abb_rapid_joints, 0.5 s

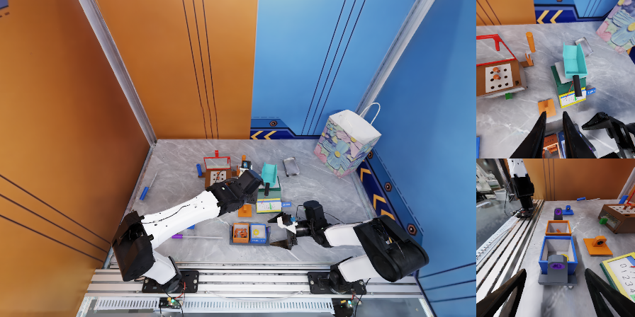R joints 21 85 13 27 -63 -41, 168 -80 69, -1 95 -33, 100 1 0, 85. L joints -53 87 71 -34 -20 -34, 290 19 201, 64 -26 -72, -24 -96 12, 23. Camera -124 54 879, 64 1 -76, 1 -100 0
T_ROB_R: MoveAbsJ [21.3,85.1,13.0,27.0,-62.6,-41.3], vmax, fine, tool0;
T_ROB_R: g_MoveTo 84.9;
T_ROB_L: MoveAbsJ [-52.9,86.6,70.6,-34.3,-20.2,-33.8], vmax, fine, tool0;
T_ROB_L: g_MoveTo 23.4;

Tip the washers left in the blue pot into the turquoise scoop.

T_ROB_R: MoveAbsJ [26.2,92.0,11.6,42.0,-57.0,-33.2], vmax, fine, tool0;
T_ROB_R: g_MoveTo 85.6;
T_ROB_L: g_MoveTo 23.5;
